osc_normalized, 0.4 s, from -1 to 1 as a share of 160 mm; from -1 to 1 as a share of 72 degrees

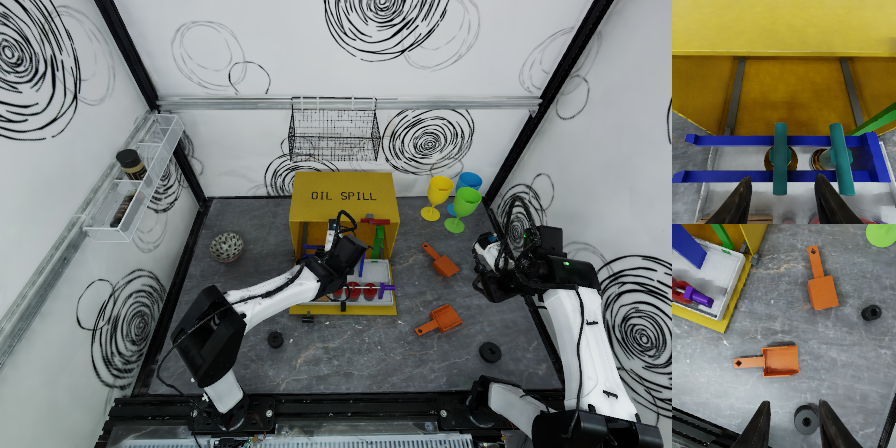R 244 -314 230, 43 16 -89, 35 -94 0, 36. L 373 53 173, 78 -1 -63, -1 -100 1, 46. Camera -119 63 901, 64 -2 -77, -1 -100 1

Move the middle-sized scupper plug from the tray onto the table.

[0.000, 0.002, 0.001, 0.002, 0.000, 0.001, 0.19, 0.091, -0.004, -0.067, -0.003, -0.003, -0.001, 0.02]
